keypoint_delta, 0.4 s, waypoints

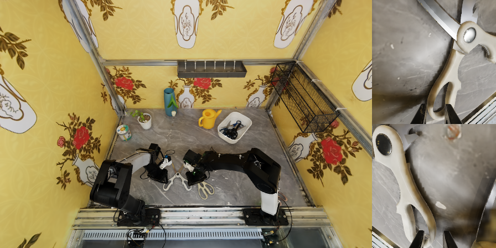R 21 869 288, -31 93 -18, 84 36 41, 19. L -128 861 298, 38 90 -20, 81 -43 -41, 19. Camera 888, -1 77 63, 100 1 0

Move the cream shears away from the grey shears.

R500463503502500504494497500 L499470501491504501498499498
